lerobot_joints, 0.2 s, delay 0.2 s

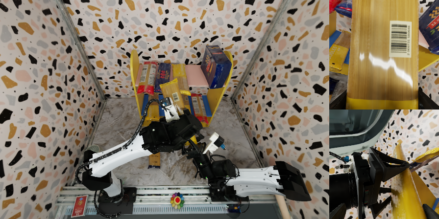R joints 77 63 27 78 37 13, 163 -44 394, 72 44 53, 69 -45 -56, 94. L joints -73 93 112 -59 -58 -64, 247 -5 414, 93 -14 -34, 4 -88 47, 80. Camera -126 59 880, 65 -2 -76, -1 -100 1
{"right_j1.pos": 77.0, "right_j2.pos": 63.2, "right_j3.pos": 27.4, "right_j4.pos": 77.9, "right_j5.pos": 37.2, "right_j6.pos": 13.1, "right_grip.pos": 99, "left_j1.pos": -72.6, "left_j2.pos": 92.5, "left_j3.pos": 112.1, "left_j4.pos": -58.7, "left_j5.pos": -57.8, "left_j6.pos": -64.3, "left_grip.pos": 85}

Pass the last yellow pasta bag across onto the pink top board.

{"right_j1.pos": 77.0, "right_j2.pos": 63.2, "right_j3.pos": 27.4, "right_j4.pos": 77.9, "right_j5.pos": 37.2, "right_j6.pos": 13.1, "right_grip.pos": 100, "left_j1.pos": -73.1, "left_j2.pos": 91.4, "left_j3.pos": 115.2, "left_j4.pos": -55.1, "left_j5.pos": -59.8, "left_j6.pos": -64.6, "left_grip.pos": 42}
